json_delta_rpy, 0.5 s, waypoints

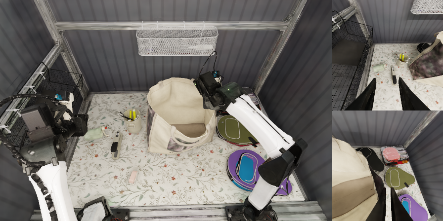R 392 -186 301, 66 -36 -66, -23 -93 28, 11. L 264 357 359, 86 0 -52, 0 -100 0, 45. Camera -137 53 865, 64 -2 -77, -2 -100 0

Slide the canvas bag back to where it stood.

{"right": {"position": {"x": -0.8, "y": 0.3, "z": -2.0}, "rotation": {"roll": 0.1, "pitch": 0.4, "yaw": 0.5}, "grip": 0.60}, "left": {"grip": 0.48}}
